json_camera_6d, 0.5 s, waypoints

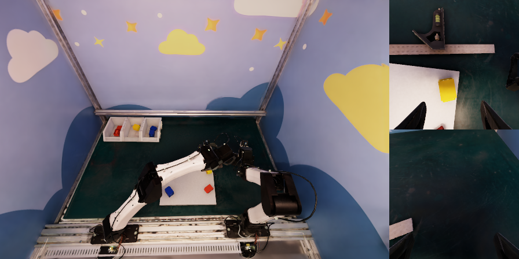R 267 160 983, 11 -16 98, 98 17 -8, 97. L 84 180 881, 4 19 98, 98 -20 0, 67. Camera 891, 3 -67 -74
{"right": {"position": [0.267, 0.160, 0.983], "rotation": [0.149, -0.973, -0.175, 0.983, 0.165, -0.084], "gripper": 0.097}, "left": {"position": [0.084, 0.180, 0.881], "rotation": [-0.192, -0.961, 0.199, 0.981, -0.196, -0.003], "gripper": 0.067}}

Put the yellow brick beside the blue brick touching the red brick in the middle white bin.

{"right": {"position": [0.267, 0.160, 0.983], "rotation": [0.149, -0.973, -0.176, 0.983, 0.166, -0.085], "gripper": 0.097}, "left": {"position": [0.082, 0.202, 0.900], "rotation": [-0.166, -0.966, 0.199, 0.986, -0.158, 0.058], "gripper": 0.069}}
